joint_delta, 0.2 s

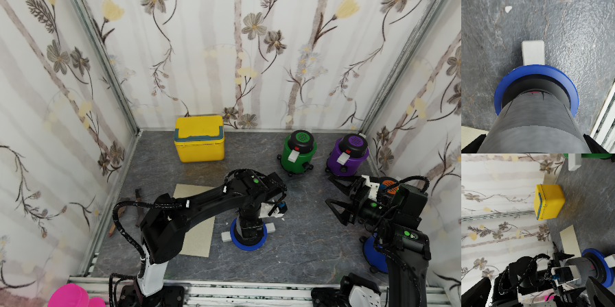R joints -23 44 42 -33 -64 61, 242 -241 288, 68 70 -24, -20 -14 -97, 98. L joints -56 112 96 -73 2 24, 211 -4 122, 0 -1 -100, -98 -17 0, 99. Camera -133 39 920, 63 2 -77, 2 -100 -1

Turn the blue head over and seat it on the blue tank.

R526526524461503534501 L500500500500499500471
